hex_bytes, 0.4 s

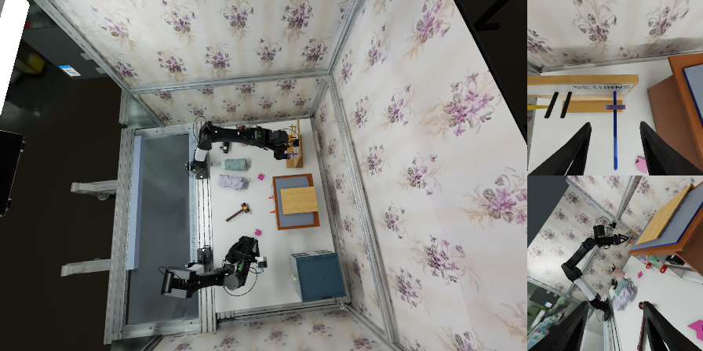R -63 1044 -31, 29 -4 96, 55 82 -13, 67. L 130 1074 435, 65 76 0, 0 0 -100, 62. Camera 1279, 0 96 27, 100 0 0

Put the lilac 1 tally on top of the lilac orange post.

7F57FA8027FB7E47F43D08008008008008008004DB
